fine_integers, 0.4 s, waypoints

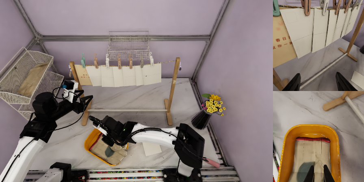R 184 106 135, 27 55 -79, 89 -46 -2, 16. L 304 183 347, 78 -57 -25, -58 -81 4, 60. Camera -119 -52 888, 63 -2 -77, -2 -100 1
18446,10583,13515,-22899,-13858,-7752,1566,30401,18277,34661,21139,-6393,16134,5951

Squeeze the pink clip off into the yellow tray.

19792,15781,7672,-23035,-13169,-8722,1318,29848,18219,36417,20618,-6719,16584,5986
